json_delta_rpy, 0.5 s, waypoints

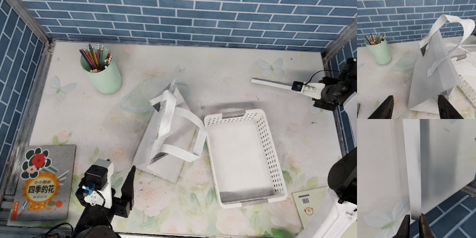R 548 -495 47, 44 -15 -89, 87 -19 46, 12. L 212 132 271, 91 -17 -37, -18 -98 1, 58. Camera 147 -1 796, 34 1 -94, 6 -100 1

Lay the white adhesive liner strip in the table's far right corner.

{"right": {"position": {"x": 0.5, "y": 2.0, "z": -25.5}, "rotation": {"roll": 2.6, "pitch": 1.0, "yaw": -0.3}, "grip": 0.00}, "left": {"rotation": {"roll": 0.0, "pitch": 0.0, "yaw": 0.1}, "grip": 0.63}}
